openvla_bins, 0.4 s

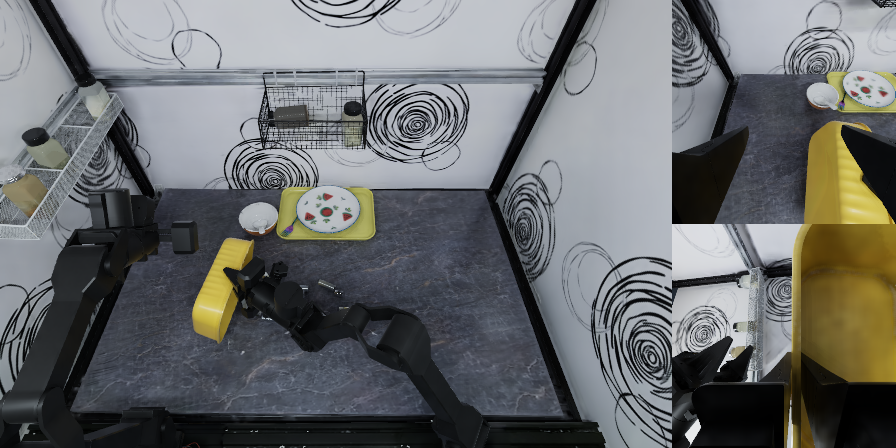R -245 110 842, -83 -50 26, -14 63 76, 2. L -361 14 775, -2 -19 98, 100 -1 2, 86. Camera 906, 0 -64 -77

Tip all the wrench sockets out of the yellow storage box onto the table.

136 124 116 122 173 90 0 128 128 128 128 128 128 255
